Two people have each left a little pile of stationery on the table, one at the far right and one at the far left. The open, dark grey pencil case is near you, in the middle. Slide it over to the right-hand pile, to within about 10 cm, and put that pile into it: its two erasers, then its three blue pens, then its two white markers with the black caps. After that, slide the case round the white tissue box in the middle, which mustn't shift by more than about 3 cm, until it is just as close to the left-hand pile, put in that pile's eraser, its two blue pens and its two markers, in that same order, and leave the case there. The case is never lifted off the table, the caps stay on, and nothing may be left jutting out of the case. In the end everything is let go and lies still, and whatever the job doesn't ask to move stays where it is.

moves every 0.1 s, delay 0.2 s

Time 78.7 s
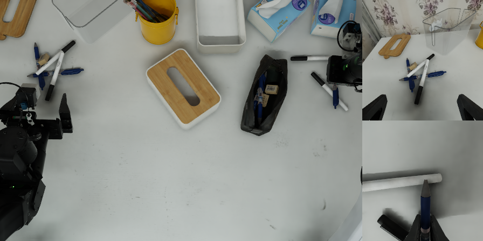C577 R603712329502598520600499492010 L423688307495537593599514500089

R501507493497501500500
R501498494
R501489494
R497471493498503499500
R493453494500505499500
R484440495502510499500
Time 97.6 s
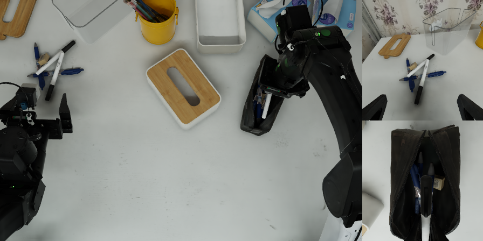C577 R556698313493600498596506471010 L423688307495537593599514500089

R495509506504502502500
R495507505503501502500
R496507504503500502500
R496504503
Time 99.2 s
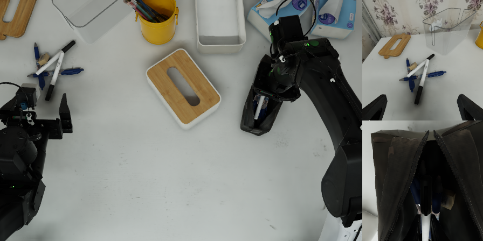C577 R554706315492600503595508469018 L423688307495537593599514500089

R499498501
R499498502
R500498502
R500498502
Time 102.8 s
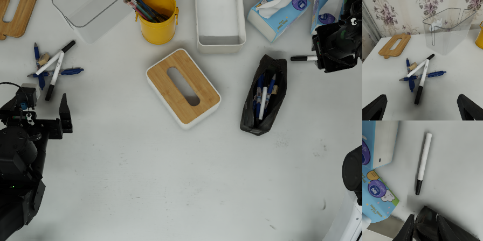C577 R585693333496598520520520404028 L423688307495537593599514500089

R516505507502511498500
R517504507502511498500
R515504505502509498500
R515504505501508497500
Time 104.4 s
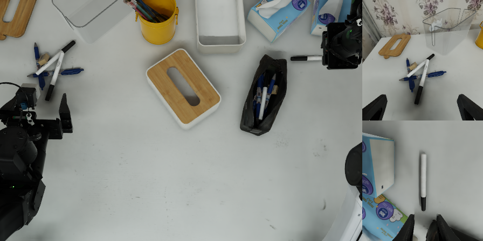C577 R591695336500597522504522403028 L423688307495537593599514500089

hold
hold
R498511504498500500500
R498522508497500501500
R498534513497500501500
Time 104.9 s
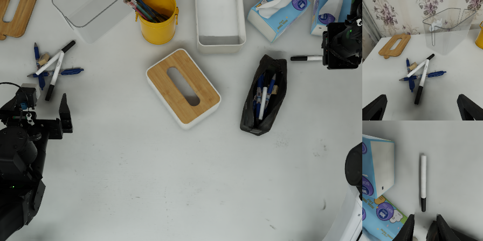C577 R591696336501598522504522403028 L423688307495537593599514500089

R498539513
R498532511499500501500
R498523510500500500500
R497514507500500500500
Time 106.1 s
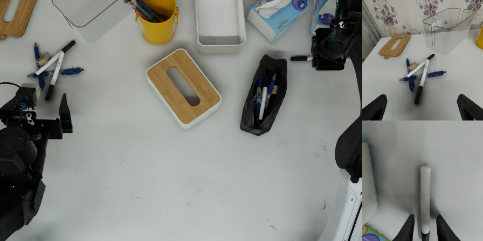C577 R591712340500598517503517402028 L423688307495537593599514500089

R497508497498499501479
R497507497498499501491
R497506497
R497506497
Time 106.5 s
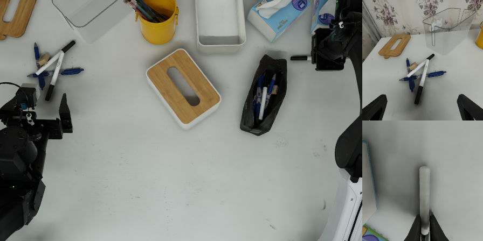C577 R591713340500598517503517402010 L423688307495537593599514500089

R497506497
R497496497499500500500
R497486498
R493466494501496499500
R489447492504492498500
R484435487506486496500
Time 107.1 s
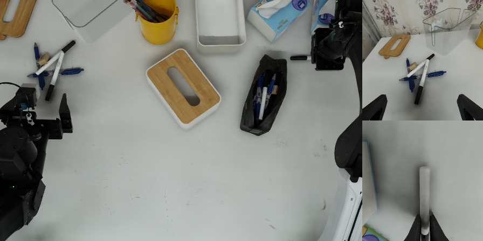C577 R591713340500599517503517401010 L423688307495537593599514500089

R481423483508481495500
R487428489510485496500
R491433491510486495500
R493443490509487495500
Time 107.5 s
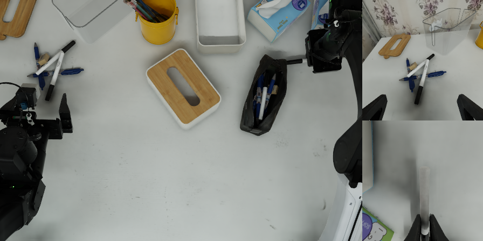C577 R584703337500599517518516403010 L423688307495537593599514500089

R494453489507489496500
R493455490507490497500
R496457495507493498500
R500460497507496498500
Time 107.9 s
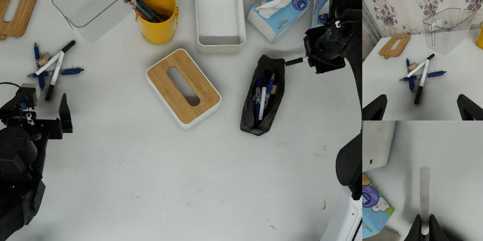C577 R582698334501598518529517406010 L423688307495537593599514500089

R502462498507498499500
R502462499507499499500
R501462499508499499500
R502462500508499499500
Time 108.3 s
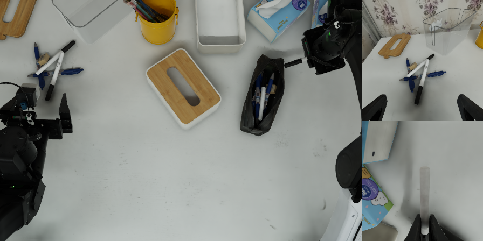C577 R581697334501598518532517407010 L423688307495537593599514500089

R501464500508499499500
R501472500506500499500
R501484500503500500500
R500497500
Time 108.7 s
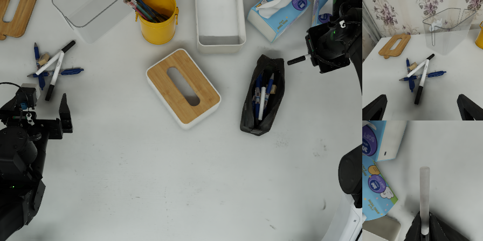C577 R582689334502597524533522408010 L423688307495537593599514500089

R500503500
R500503502
R500503502
R500502502
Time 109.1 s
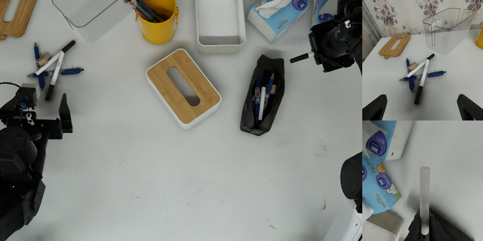C577 R582687333502597524533522408010 L423688307495537593599514500089

R500502502
R500502502
R500503502
R500503501
R500504501
R500504500
R500504500
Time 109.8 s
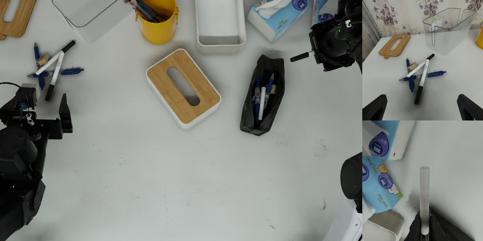C577 R582686333502597524533522408010 L423688307495537593599514500089

R500504500
R500503500
hold
hold
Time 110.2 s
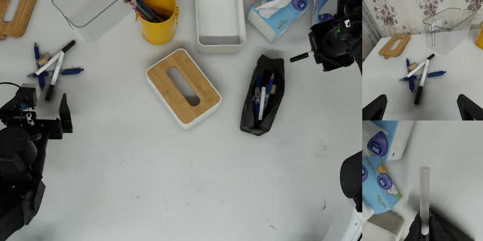C577 R582687333502597524533522408010 L423688307495537593599514500089

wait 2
R496500497499496499500
R492500494498493497500
R486500488497487495500
R480499482495481493500
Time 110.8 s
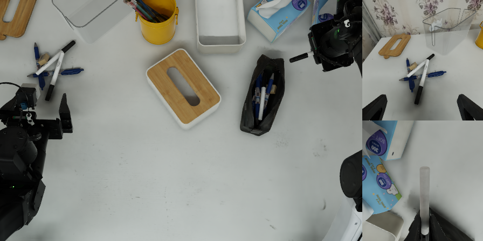C577 R582688333502597524535522409010 L423688307495537593599514500089

R476498476493477491500
R477493474494475490500
R480489474494475490500
R482486473495475490500
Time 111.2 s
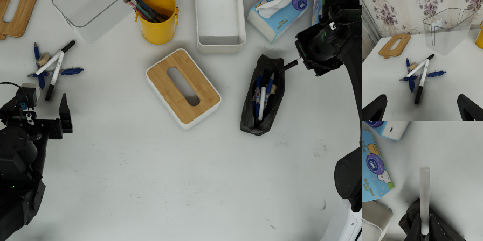C577 R574691330501598517553514417010 L423688307495537593599514500089

R483482474495475491500
R483482473495475491500
R482482472495475492500
R482483472495474492500
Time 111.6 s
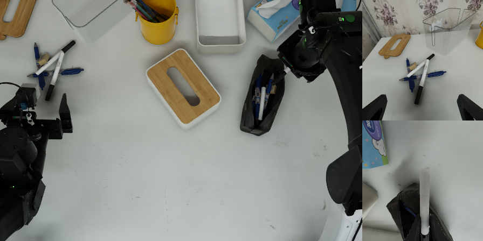C577 R566691325504599511573505432010 L423688307495537593599514500089

R482484471494474492500
R483485472494474493500
R485491473494476493500
R488497474494477494500
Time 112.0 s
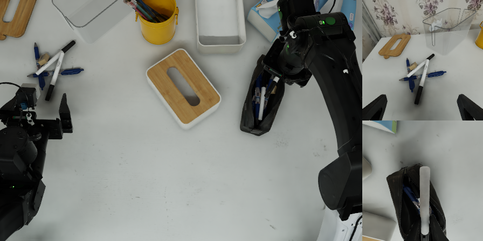C577 R558690320506600506588497453010 L423688307495537593599514500089

R495508479495484495500
R500514484497489496500
R503510492500494497500
R503507498503497498500
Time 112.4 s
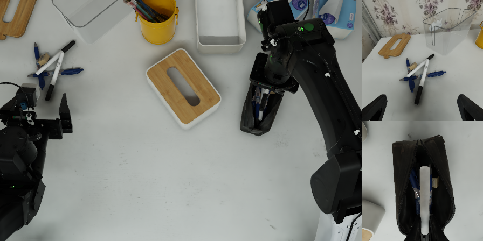C577 R554695314508600498595491471010 L423688307495537593599514500089

R503504502505498498500
R503505500504499498500
R503504500503499498500
R503501501504499498500
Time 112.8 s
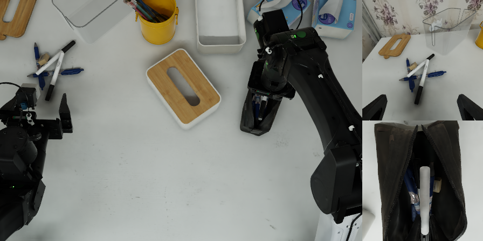C577 R555701313509600497596491473010 L423688307495537593599514500089

R503498500503499498500
R504499498
R504499498
R504502497
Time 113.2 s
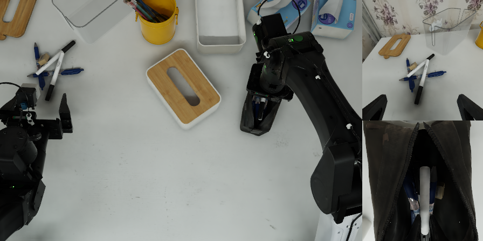C577 R554703314509600499596491473010 L423688307495537593599514500089

R504503497
R504500498
R504497498
R504496498
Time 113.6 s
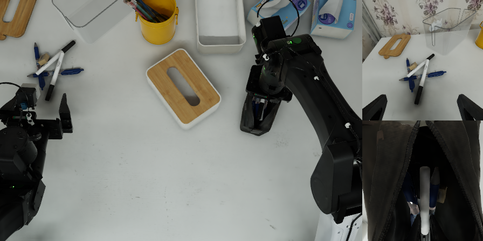C577 R555705314509600499596491474010 L423688307495537593599514500089

R504496497
R504496497501500498509
R504496497501500498509
R504496497501500498506
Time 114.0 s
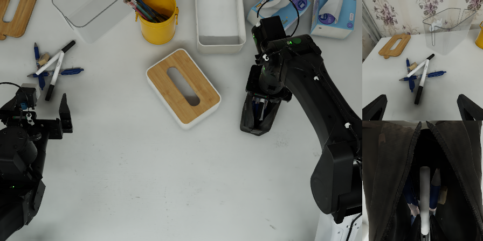C577 R555706314509600499596491474012 L423688307495537593599514500089

R503494499
R501492500
R500493500
R500495500
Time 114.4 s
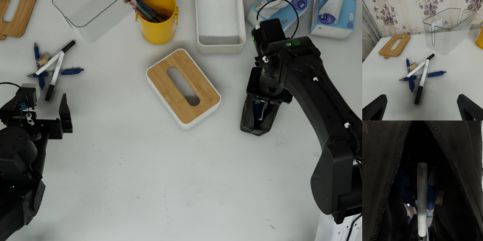C577 R556706313511599499596490474018 L423688307495537593599514500089

hold
R499502499
R499502499
R499502499
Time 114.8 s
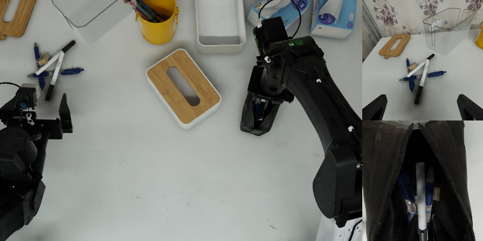C577 R556704313511599501596490474018 L423688307495537593599514500089

R499502499
R500502499
R499502499
R499502499
R500502499
R500502499
R500502499
R500502499
R499502499
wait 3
R499489500
R497478499
R494457496502500500500
R491440495505500500500
R490447482513500499500
R491457471521500498500
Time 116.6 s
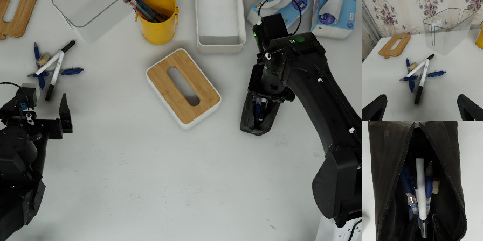C577 R554698312511599500596489475018 L423688307495537593599514500089

R492473463526501497500
R490483472530502497500
R489489483533503498540
R489490489535503499540
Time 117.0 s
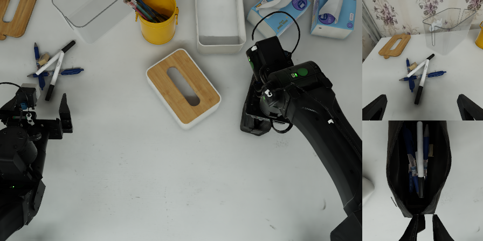C577 R551689295515598514597489477018 L423688307495537593599514500089

R493488501528504500540
R493484504527505501532
R492484505526505501522
R494488496524504500507
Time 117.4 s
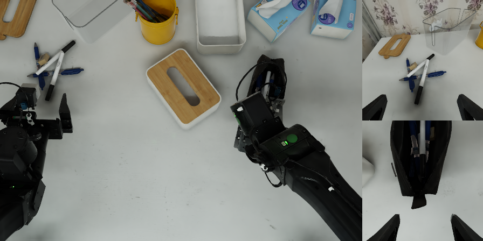C577 R547689287517592536597491477082 L423688307495537593599514500089

R495487500520504501500
R497485505519505502500
R498486505517505502500
R498487502515504501500
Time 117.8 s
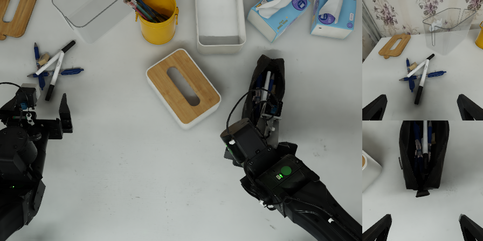C577 R546689282519585549597492476088 L423688307495537593599514500089

R498487502514504501500
R498487503514504502500
R498488502513504502500
R498488501513504502500
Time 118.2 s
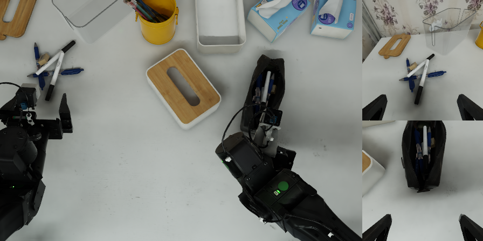C577 R545689280520580556597493476088 L423688307495537593599514500089

R498488503512504502500
R500489505510504502500
R501488507509504502500
R500488508508503502500
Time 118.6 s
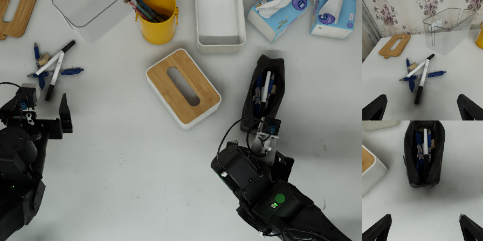C577 R544689278520577560597494475088 L423688307495537593599514500089

R500489508507503502500
R500490507506502502500
R500490507506502502500
R500491506505502502500
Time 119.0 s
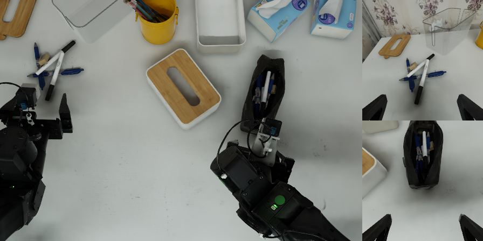C577 R544688278521576562596494474088 L423688307495537593599514500089

R500494504504502501500
R500497503
hold
hold
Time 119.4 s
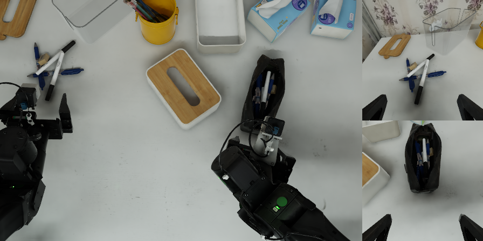C577 R544686280521573565596497472088 L423688307495537593599514500089

hold
hold
R500509509 L498500504497500498460
R502517517 L496501507494500496460
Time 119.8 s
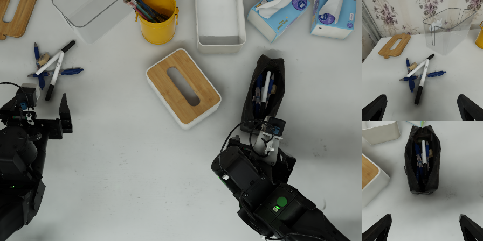C577 R544686280521573565596497472088 L423688307495537593599514500089

R504527526 L493500514488499492466
R506535530 L492500518484499489486
R501526522498496501500 L495504512486500490493
R497524522499495502500 L496513509481500489500
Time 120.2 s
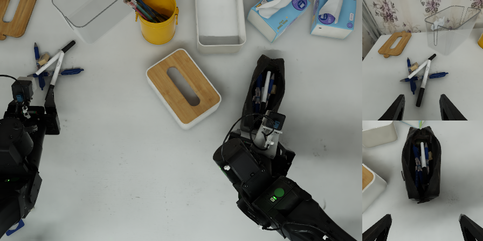C577 R547692286525572565595496469088 L420685312495542591600510501037

R496523523500495503500 L496524507476500487500
R498525522499496502500 L493521513474499485500
R499524517498496501500 L492517514474498484500
R496513510498496502500 L494519510472497484500
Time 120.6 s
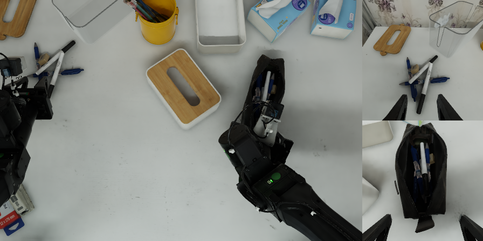C577 R548699292524572565595496469088 L418685319499556583600501501037

R495508506499496502500 L495523507471497484500
R496506502498496502500 L496524505470497484500
R497507501498497501500 L495525504470496484500
R498508499497497501500 L495524503470496485500
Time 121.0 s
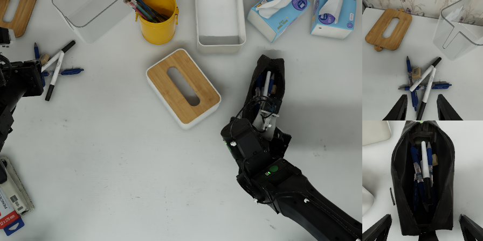C577 R548700295523571566595497470088 L414686327504572569599489506037

R499508499497497501500 L495523502470495485500
R499508498497498500466 L496522500470495485500
R500506498497498500466 L496522498470494485500
R497504492498499500482 L497522494471495487500
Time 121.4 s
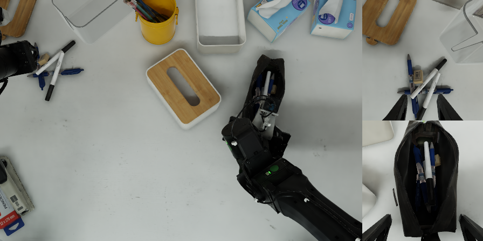C577 R548701295521572566596497472073 L411688336510585552597480514037

R495504485 L499521491472495488500
R492505471 L501519485476496490500
R489506458499501500500 L503516483480497492500
R493504463499502500506 L504513480484498493500
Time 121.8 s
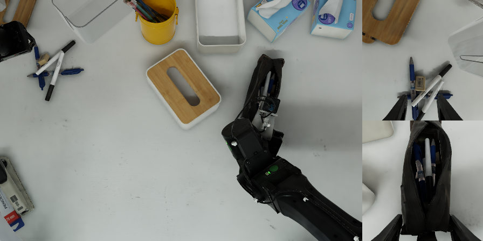C577 R546702293520573566596498473060 L408691341515592536594476523037

R496504462498504499500 L504510483489498495500
R498504460498505498500 L503510485491499496500
R497505454497505498500 L502509488493499496500
R496504451497504498500 L502509489494499497500
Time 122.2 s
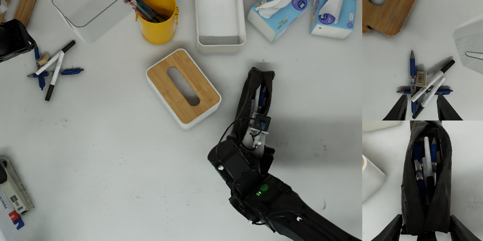C577 R540703284518572567597500475059 L409693339517594528594476526037

R498503452497505497500 L502508491495499497500
R499503454498505497500 L501508493495499497500
R497502455498505497500 L501507494496499498500
R495501456498504497500 L501505497
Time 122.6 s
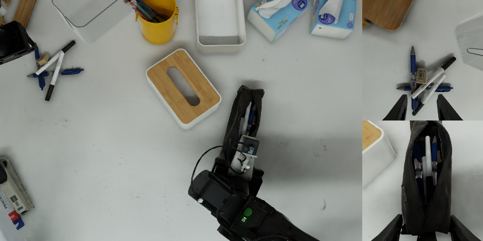C577 R533703271516572567597501476059 L409693337518595525593475527037

R494500459498504496500
R491501460498504496500 L500497501
R489500461499504496500 L500497502
R490500463499503496500 L500497502
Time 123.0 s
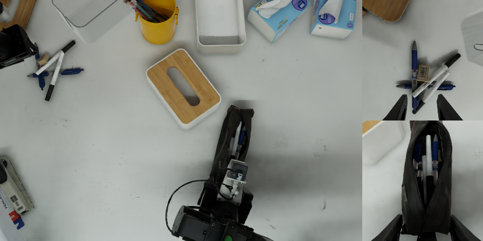C577 R526703259515573567597502477059 L409695336519596522592475529037

R487499465499502496500 L500497502
R485499467499501495500 L500497502
R483499469499500495500 L500498502
R479499472499499495500 L500498502
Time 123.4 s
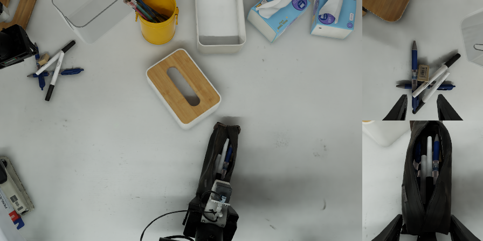C577 R517704248513573568598503478059 L409695336519596522592475529037

R477499475499498495500 L500498501
R476499479498498495500 L500498501
R472499484499497495500 L500498501
R469499489499496495500
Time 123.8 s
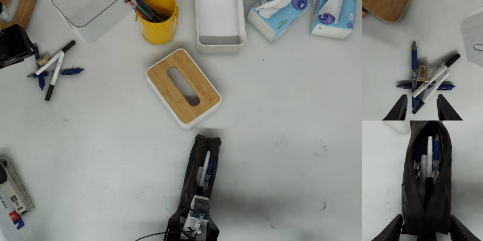C577 R506704242511572568598503481059 L409695336519596522592475528037

R470499491499495495500
R469499498499494494500
R468499503500492493500
R468499506500492493500
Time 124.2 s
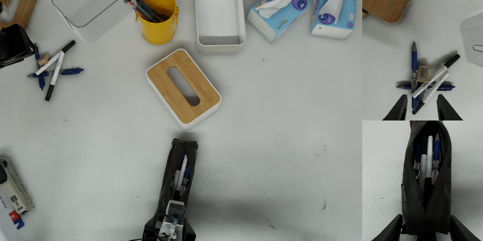C577 R494703240508573568599504484059 L409695336519595523592475528037

R468500513500492493500
R468500519500492494500
R470500522501492495500
R470501524501492495500
